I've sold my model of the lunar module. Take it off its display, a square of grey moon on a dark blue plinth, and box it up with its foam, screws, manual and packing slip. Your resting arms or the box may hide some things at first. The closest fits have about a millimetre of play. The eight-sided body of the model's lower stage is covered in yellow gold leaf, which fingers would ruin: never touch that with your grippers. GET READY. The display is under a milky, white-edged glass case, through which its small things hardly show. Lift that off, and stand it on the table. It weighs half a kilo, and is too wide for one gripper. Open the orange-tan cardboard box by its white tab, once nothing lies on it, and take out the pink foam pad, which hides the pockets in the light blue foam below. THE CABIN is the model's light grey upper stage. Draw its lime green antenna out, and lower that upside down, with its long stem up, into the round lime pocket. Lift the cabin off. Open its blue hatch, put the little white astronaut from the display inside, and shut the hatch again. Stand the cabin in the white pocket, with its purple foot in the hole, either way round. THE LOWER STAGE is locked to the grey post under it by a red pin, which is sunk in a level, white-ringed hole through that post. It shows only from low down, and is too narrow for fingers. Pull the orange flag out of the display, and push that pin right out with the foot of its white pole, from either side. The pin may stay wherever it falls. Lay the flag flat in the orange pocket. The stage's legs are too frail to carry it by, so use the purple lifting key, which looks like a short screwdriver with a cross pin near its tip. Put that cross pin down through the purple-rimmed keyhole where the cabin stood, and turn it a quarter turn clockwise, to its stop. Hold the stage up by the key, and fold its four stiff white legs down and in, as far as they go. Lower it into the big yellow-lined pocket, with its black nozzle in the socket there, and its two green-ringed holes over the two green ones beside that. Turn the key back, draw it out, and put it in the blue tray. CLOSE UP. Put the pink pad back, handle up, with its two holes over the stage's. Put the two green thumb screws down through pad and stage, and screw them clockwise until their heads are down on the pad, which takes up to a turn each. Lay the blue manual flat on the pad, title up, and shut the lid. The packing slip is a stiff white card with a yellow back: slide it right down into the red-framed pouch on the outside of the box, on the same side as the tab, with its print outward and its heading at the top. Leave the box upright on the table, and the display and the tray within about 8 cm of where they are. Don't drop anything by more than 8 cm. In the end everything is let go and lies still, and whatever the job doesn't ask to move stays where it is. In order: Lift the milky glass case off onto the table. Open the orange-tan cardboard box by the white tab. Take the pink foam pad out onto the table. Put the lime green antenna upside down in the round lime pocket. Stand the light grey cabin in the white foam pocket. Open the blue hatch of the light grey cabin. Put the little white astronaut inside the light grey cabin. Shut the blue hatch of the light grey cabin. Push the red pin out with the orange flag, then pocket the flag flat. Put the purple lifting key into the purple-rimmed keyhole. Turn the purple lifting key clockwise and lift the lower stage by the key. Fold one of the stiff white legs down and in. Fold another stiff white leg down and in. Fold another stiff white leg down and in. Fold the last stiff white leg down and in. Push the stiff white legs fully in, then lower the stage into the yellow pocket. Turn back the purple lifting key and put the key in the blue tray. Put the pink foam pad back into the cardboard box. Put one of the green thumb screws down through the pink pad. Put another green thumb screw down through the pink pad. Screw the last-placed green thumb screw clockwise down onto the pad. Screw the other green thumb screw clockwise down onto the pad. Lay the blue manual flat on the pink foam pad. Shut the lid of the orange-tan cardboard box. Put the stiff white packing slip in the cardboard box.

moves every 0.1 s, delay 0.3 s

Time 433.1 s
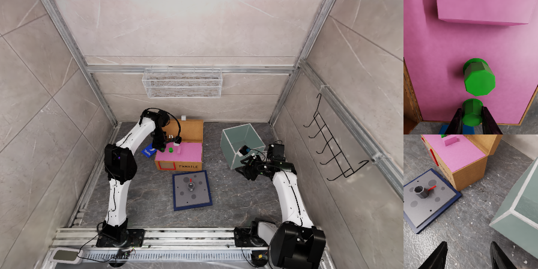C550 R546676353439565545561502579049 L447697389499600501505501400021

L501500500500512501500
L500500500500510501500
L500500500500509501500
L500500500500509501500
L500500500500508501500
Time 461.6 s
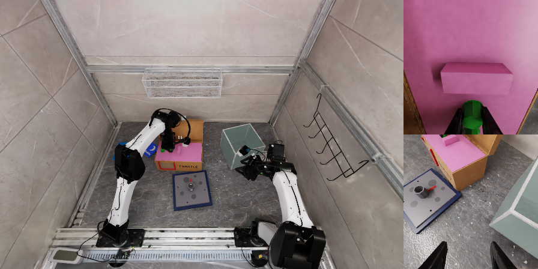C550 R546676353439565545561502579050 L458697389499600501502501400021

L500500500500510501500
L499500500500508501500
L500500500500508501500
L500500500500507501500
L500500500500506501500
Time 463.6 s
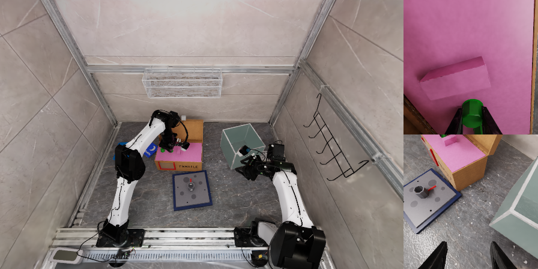C550 R546676353439565545561502579050 L458697388499600501471500404021

L501500500500505500500
L501500500500510500500
L500500500500514500500
L500501500500516500500
L500501500500511500500
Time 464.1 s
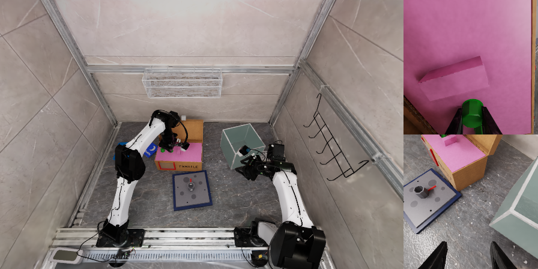C550 R546676353439565545561502579050 L458697388498600501468500405021

L500501500500507500500
hold
hold
L500501500500507500500
L500501500500512500500
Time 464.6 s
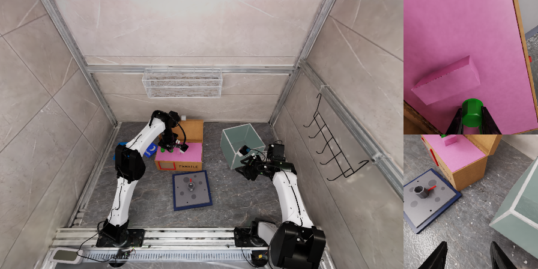C550 R546676353439565545561502579050 L458697389498600501456501410020

L500501500500516500500
L500501500500519500500
L500501500500515500500
L500501499500511500500
L500501500500508500500
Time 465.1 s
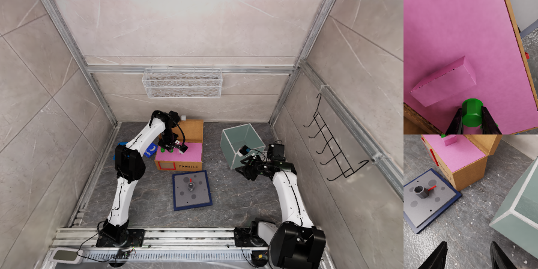C550 R546676353439565545561502579050 L458697389499600502449501414020

L500501499500506500500
L500501499500505500500
L500501500500505500500
L500501499500504500516
L500501499500503500516
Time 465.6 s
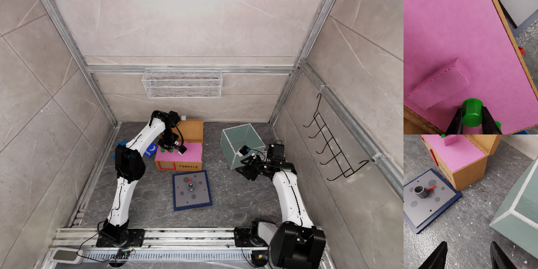C550 R546676353439565545561502579050 L457697389499600502443501418021

L500501499499499500510
L500501499499495500500
L500501499499494500500
L500501499499494500500
L500501499499495500500
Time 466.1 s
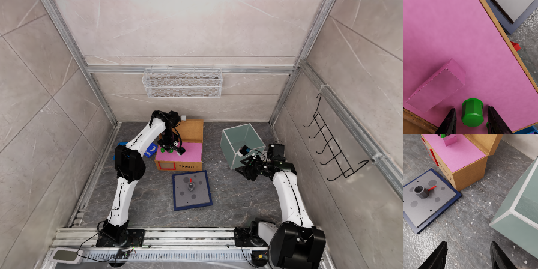C550 R546676353439565545561502579050 L457697389499600502436501423035

L500501499499496500500
hold
hold
hold
hold
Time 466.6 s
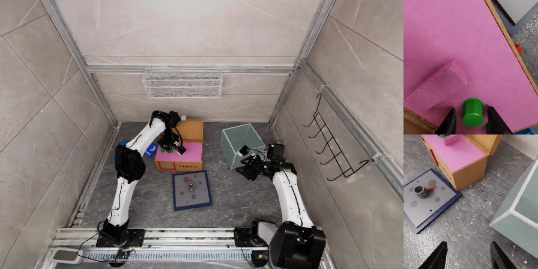C550 R546676353439565545561502579050 L457697389498600502439501421035

L500502500
L500502500
L500502500
L500503500
L500503500
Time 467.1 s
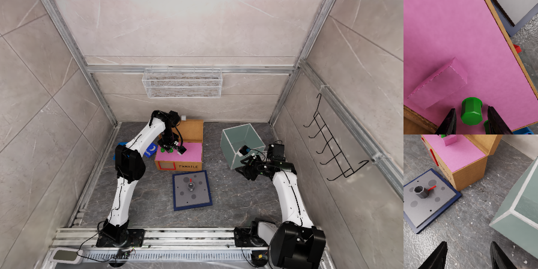C550 R546676353439565545561502579050 L457696388498600502440501420035

L500496500
L500488500
L494486500500496498500
L486490499499492497500
L474496497499484495511
L463493499502476492511
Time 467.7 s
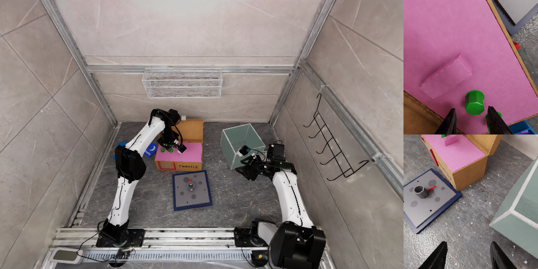C550 R546676353439565545561502579050 L458693390499600504440503420035

L454487504506469488540
L454484510511465486540
L457489516512463484531
L461495520511462483512
L465501526509462481505
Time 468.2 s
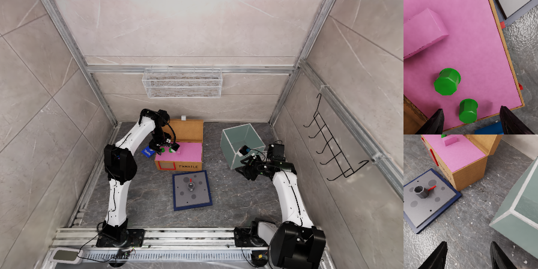C550 R546676353439565545561502579050 L445694387503600500460502408073

L465505530508462480500
L467508531507463479500
L468510531506463479500
L474515530505463480500
L478520530504463481500
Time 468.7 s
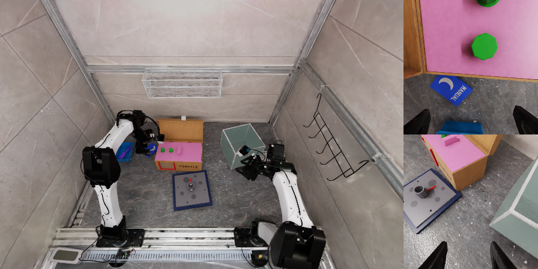C550 R546676353439565545561502579050 L427696392517598511509510401094

L488526528502465485500
L494529528500467488500
L501529527499472492500
L504527524499475494500
L506523521500478497500
